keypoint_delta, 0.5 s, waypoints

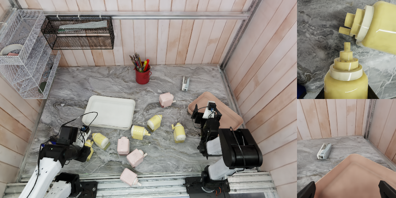R 312 825 493, 16 14 98, 99 1 -16, 94. L -294 871 273, 10 94 33, 96 0 -29, 47. Camera 932, 1 83 55, 100 -1 0

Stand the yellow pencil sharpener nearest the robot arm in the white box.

L473423618451498521534498492
